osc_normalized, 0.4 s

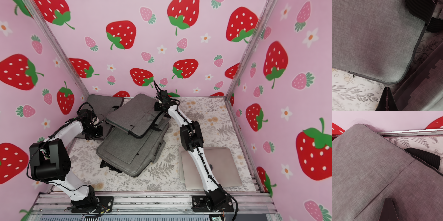R 609 -10 62, 58 41 -70, 21 -91 -36, 0. L 368 356 63, 26 -3 -97, 21 -97 8, 0. Camera -92 -88 879, 63 1 -78, 0 -100 -2

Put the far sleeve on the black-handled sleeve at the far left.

[-0.010, -0.005, 0.074, 0.000, 0.000, 0.000, 1.00, 0.310, 0.126, 0.047, -0.026, -0.001, 0.049, 1.00]
